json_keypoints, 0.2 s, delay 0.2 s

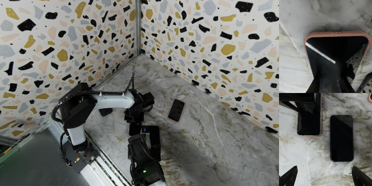R 205 49 105, 35 29 -89, 65 -76 1, 92. L 279 187 28, -13 -8 -99, 63 -78 -2, 31. Camera 120 2 769, 38 35 -86, 67 -74 0
{"right": {"points": [163.6, 15.0, 212.5, 168.7, 92.3, 104.9, 241.6, 6.7, 105.6]}, "left": {"points": [294.4, 196.7, 146.1, 295.2, 167.0, 27.1, 263.1, 206.7, 27.9]}}

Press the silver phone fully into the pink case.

{"right": {"points": [163.6, 15.0, 212.4, 168.5, 92.3, 104.8, 241.6, 6.4, 105.5]}, "left": {"points": [294.9, 195.8, 144.7, 293.6, 167.7, 25.3, 261.6, 206.6, 27.1]}}
